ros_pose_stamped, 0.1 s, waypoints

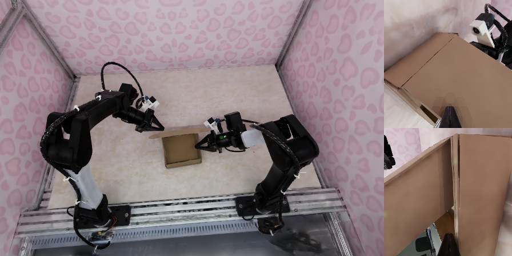R 246 -76 58, 0 93 -38, 0 -38 -93, 0. L 309 73 120, -19 -80 -56, -13 -55 83, 0. Camera -128 -24 857, 50 -3 -86, -7 -100 0
right_pose: {position: {x: 0.2456, y: -0.0760, z: 0.0576}, orientation: {x: -0.829, y: 0.003, z: 0.001, w: 0.559}}
right_gripper: {position: 0.0000}
left_pose: {position: {x: 0.3091, y: 0.0729, z: 0.1202}, orientation: {x: 0.877, y: -0.104, z: -0.055, w: 0.465}}
left_gripper: {position: 0.0000}

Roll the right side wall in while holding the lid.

right_pose: {position: {x: 0.2456, y: -0.1226, z: 0.0785}, orientation: {x: -0.818, y: -0.007, z: 0.008, w: 0.575}}
left_pose: {position: {x: 0.2982, y: 0.0881, z: 0.1555}, orientation: {x: 0.898, y: -0.056, z: -0.030, w: 0.436}}
